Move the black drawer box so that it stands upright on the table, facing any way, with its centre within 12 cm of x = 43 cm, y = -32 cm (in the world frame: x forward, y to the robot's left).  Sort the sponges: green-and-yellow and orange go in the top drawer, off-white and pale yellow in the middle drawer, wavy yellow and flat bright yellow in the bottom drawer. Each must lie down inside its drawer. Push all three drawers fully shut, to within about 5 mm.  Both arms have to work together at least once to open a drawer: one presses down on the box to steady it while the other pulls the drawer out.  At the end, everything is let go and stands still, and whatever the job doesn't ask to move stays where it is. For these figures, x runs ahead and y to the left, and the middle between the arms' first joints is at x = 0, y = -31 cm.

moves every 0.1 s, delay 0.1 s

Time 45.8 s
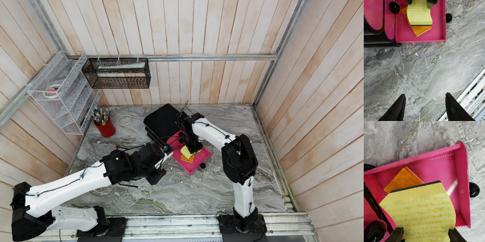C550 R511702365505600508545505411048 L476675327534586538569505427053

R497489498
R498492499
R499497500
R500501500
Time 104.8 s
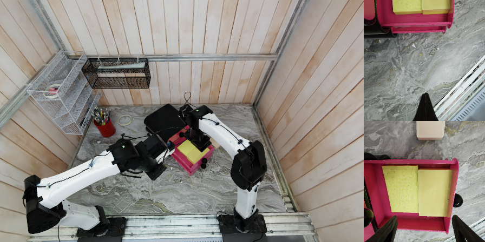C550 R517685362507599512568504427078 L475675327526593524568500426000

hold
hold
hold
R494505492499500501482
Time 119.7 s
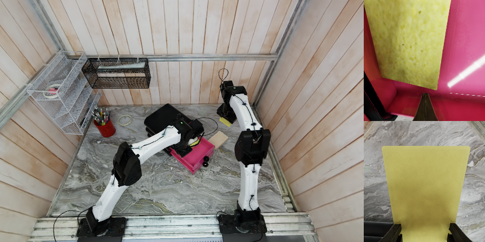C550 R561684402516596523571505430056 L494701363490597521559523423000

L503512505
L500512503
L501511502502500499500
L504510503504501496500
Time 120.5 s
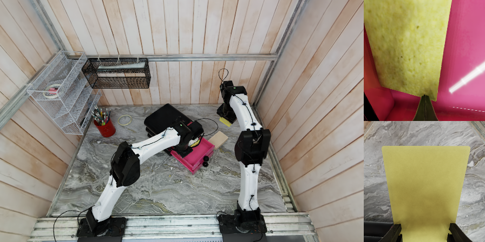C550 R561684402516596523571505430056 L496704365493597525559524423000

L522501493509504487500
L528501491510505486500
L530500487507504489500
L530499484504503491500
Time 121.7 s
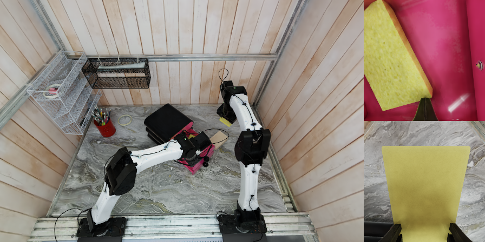C550 R561684402516596523571505430056 L510704356510593536558524422000

L497480493
L499464494
L501458498501494496516
L505455503502489493516
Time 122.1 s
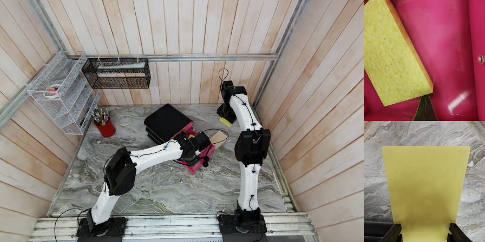C550 R561684402516596523571505430056 L509700356509593536559524423004

L504465507502483492535
L501479509500479493524
L500490512499476494536
L500497514498475495524
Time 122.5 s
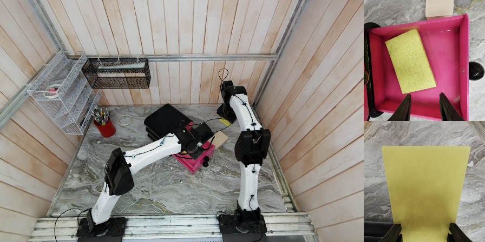C550 R561684402516596523571505430056 L513687360514590541573519434050

L498499515497474495535
L497496516498473494524
L494498511498480496513
L493502504499487499500
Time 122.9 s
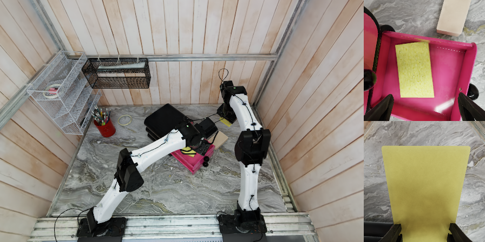C550 R561684402516596523571505430056 L516685365512589543587512452085

L492506499498492502500
L495506499499495502500
L497505500500497501500
L497505500
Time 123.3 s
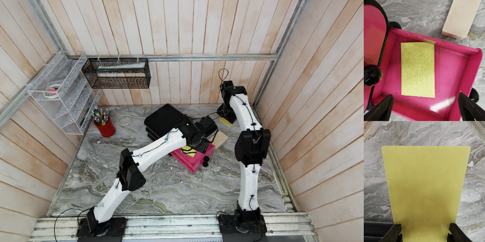C550 R561684402516596523571505430056 L514685365509590543589512456085

L498505500
hold
L501497501
L501497501
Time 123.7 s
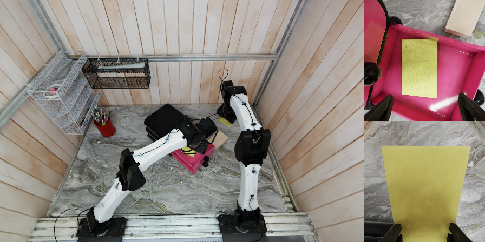C550 R561684402516596523571505430056 L513687365507590542590513458085

L501497501
L501496500
L501496500
L500496500
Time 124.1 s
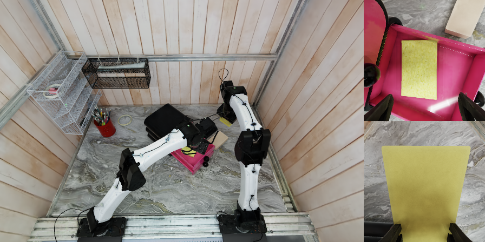C550 R561684402516596523571505430056 L513687365507590543590513458085

L500496500
L500496500
L500496499
L497498501500501498500
L495501503500501495500
L493502505500502493500
L496499508501502490500
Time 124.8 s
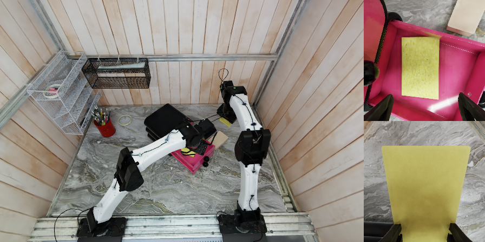C550 R561684402516596523571505430056 L510690364506591542590513458085

L500497511502503488500
L503498510502504488500
L504510508502504489505
L505521507501504490505
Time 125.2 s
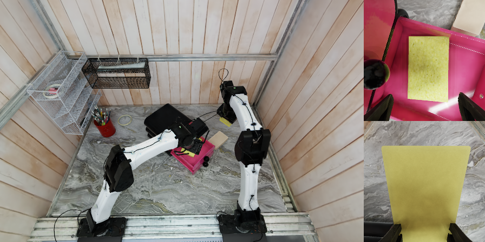C550 R561684402516596523571505430056 L507692367514589543590507457087

L506526505501503492500
L510525505501503493500
L511519505502503493500
L511517505502503494500
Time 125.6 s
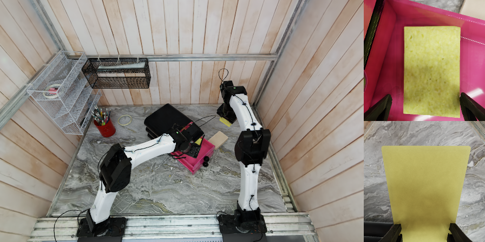C550 R561684402516596523571505430056 L507702367517589542590504456089

L509511504501502495500
L508504504501502496500
L507501503500502497500
L504502501
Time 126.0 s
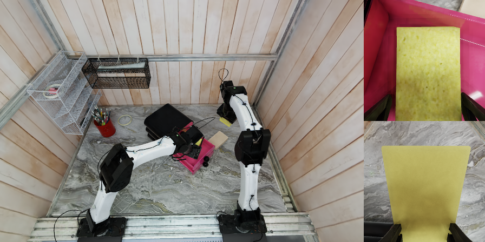C550 R561684402516596523571505430056 L508704368519588544590502456089

L503503500499502499469
L503503500499502499469
L502503500499501499483
L502503500
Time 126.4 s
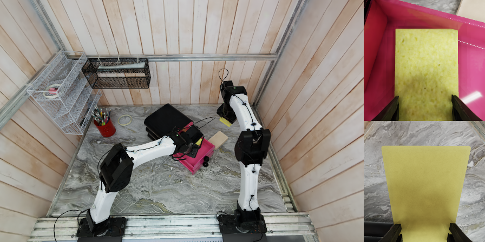C550 R561684402516596523571505430056 L509703368521588544589501455063

L501503500
L501503500
L500503500500500500506
L500503500
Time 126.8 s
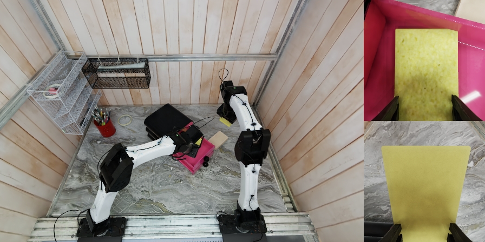C550 R561684402516596523571505430056 L509703368521588543589500455063

L504496493500504500500
L507487485500507500500
L508473483500511500500
L507458482500513500500
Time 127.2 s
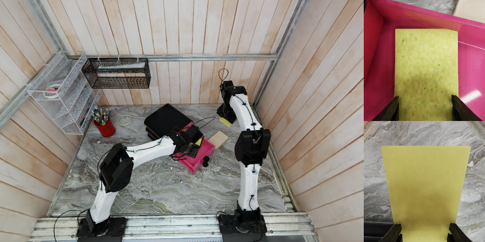C550 R561684402516596523571505430056 L509704368522588542588501452063

L507454483500512500500
R488500491499500500500 L502449482501511499500
R477501481 L495451479501511499500
R467501472498500500500 L488455475500511500500
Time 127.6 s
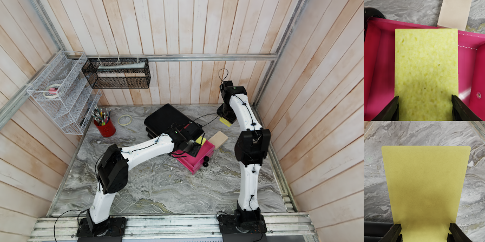C550 R559686400516597521571503430056 L510693364527588540582500443063

R460495470499500501500 L482463469500509500500
R461488474502502502500 L475472463499507501500
R465489473502503502500 L470482458499506502500
R467493471501503501500 L471484458499505501500
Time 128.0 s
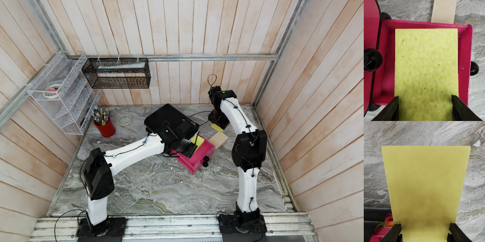C550 R546686391515597518573501432056 L504685356530588538578500437063

R467495470500503501500 L472484459500504500500
R466495471500503501500 L473482461500504500500
R467495470500503501500 L473482462500503500500
R468495468499504501500 L472484462500503500500
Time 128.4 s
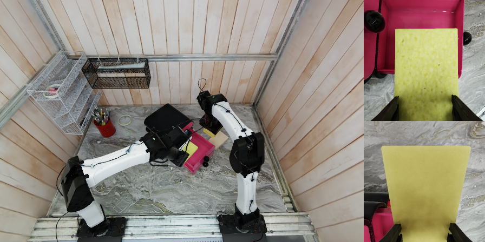C550 R534686383514597517574502432056 L495681345532588536575500434063

R469495467499504501500 L470487461
R469496466498504501500 L468487461500502501500
R469497465498504500500 L468487462500502501500
R471497466498503500500 L469488465
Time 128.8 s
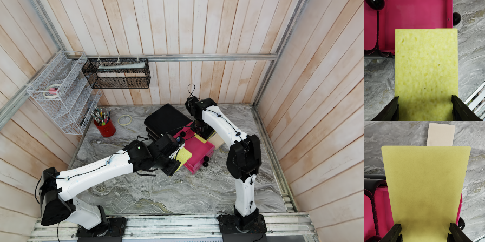C550 R522685374513598516574501432056 L486677333534587535572499431063

R481496474498503500500 L475492475
R487496477498504500500 L484497485
R490495480498504500500 L490501493499498503500
R489495480499503501500 L492502496499499503500
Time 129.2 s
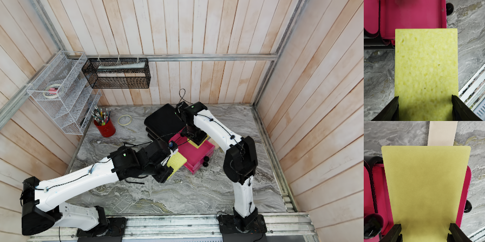C550 R515686369513598514573500431056 L482674328535587535572499430063

R487495481 L494501496
R490495483 L494501496
R493496485498502501500 L494501497
R495496485 L495500497
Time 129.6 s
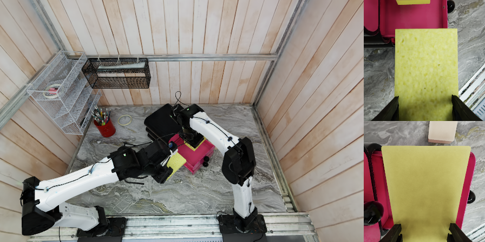C550 R511686365513598514573500431056 L481675327534588534572499430063

R495496485 L496499498
R493496486 L498499498
R493496486 L499498499
R496496488
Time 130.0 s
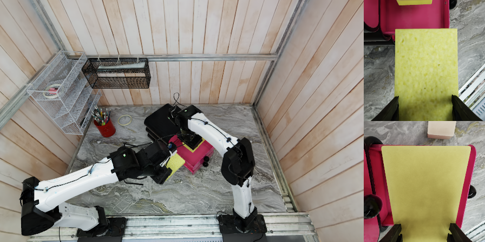C550 R509686363513598514572500431056 L480675327533588534572500430063

R498496490
R500496492
R500496492
R500496492
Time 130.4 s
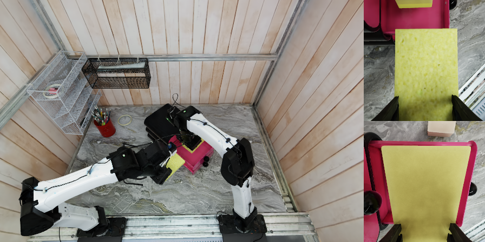C550 R508686363513598514572500431056 L480675327533588534572500431063

R500496493
R500496495
R501498497
hold
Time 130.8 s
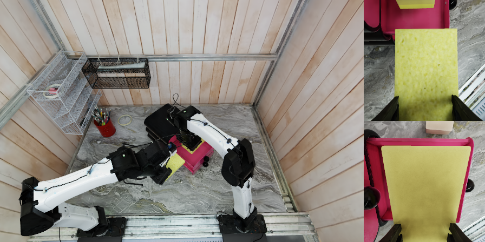C550 R508684361512598513572500430056 L480675327533588534572500431063

hold
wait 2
R499504501502500502500
R498508502505500505500
R496509504508501508500
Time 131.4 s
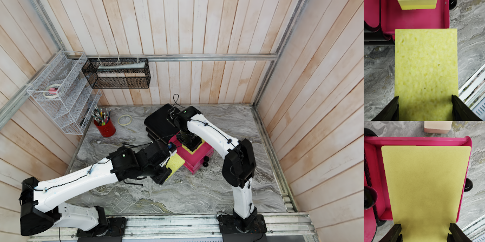C550 R509686360513598512572499430056 L480675327533588534572500431063

R492508509510501510500
R489516512510501509500
R489527514508501508500
R490533513506501506500
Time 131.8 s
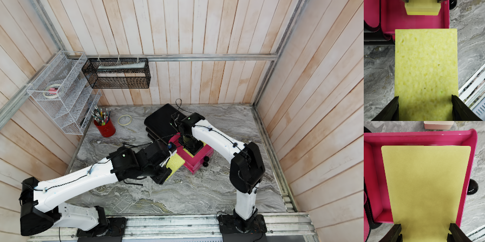C550 R510691359507598517571507430056 L480675327533588534572500431063

R490532513505500505500
R490526514505500505500
R491524513505500504500
R492516512504501503500
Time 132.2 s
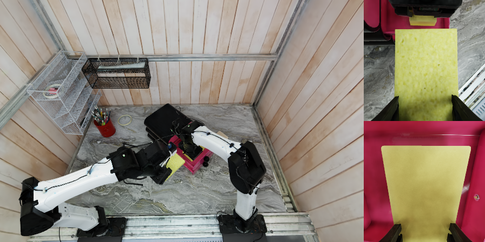C550 R509701359505598519571510430056 L480675327533588534572500431063

R494510511503501502500
R494506510503501502515
R496506508502500501515
R497506507501500501509
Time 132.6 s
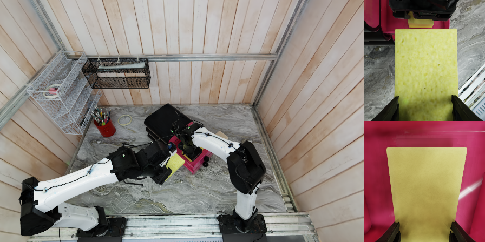C550 R508702360503598521570513430070 L480675327533588534572500431063

R498506506
R499506505
R499507503
R500506502
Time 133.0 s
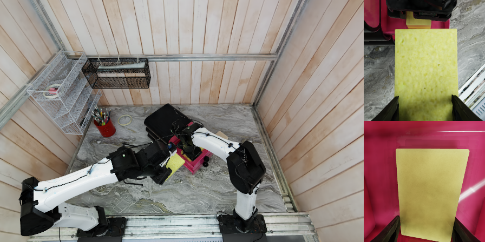C550 R507702361502597522570514430070 L480675327533588534572500431063

R500504501
R500486500
R500468500
R510470497497500499478
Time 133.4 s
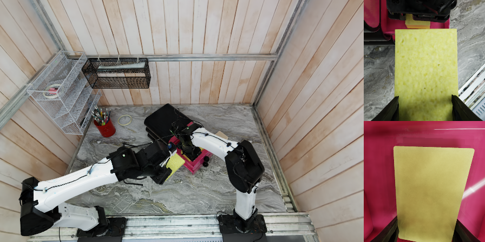C550 R506701362503598522570513430070 L480675327533588534572500431063

R520478494495500498478
R532491487491499496466
R536493485490499496477
R536492483490498496470
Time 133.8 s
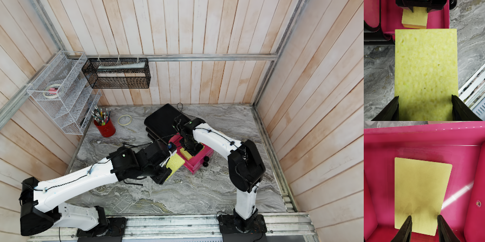C550 R513699361506599515570507429026 L480675327533588534572500431063

R534490483491497497481
R524489486494497498492
R514489489496497499500
R506498491
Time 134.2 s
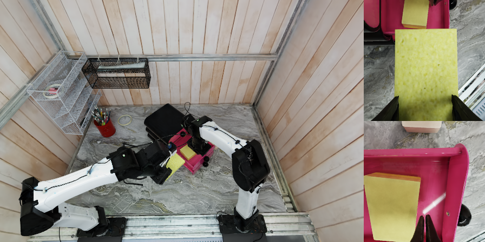C550 R520699359509599508570500429005 L480675327533588534572500431063

R504507493
R503514494
R501516498
R494508506503499502515
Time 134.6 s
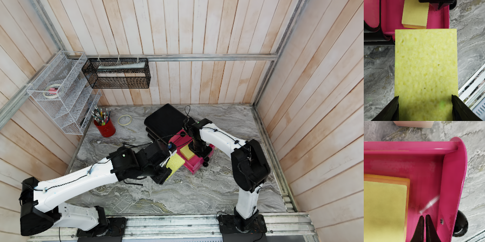C550 R522704356510599505571496430005 L480675327533588534572500431063

R489501511503499502515
R488498513503500502525
R490497511501500501517
R491498509500500500525
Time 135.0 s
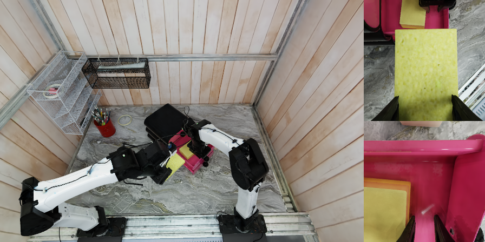C550 R519705360508599508571500429036 L480675327533588534572500431063

R491497508500500500517
R491498507499500499525
R491498505499500499517
R492498503499500499525
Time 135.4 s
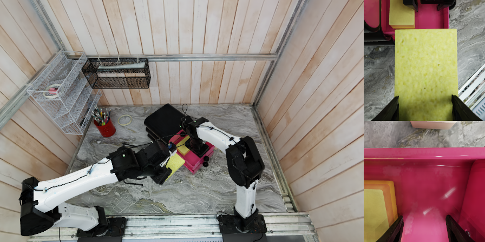C550 R517705363507599508571501430069 L480675327533588534572500431063

R494498501499500499517
R496498499499500499509
R499498497
R499484497499500499489
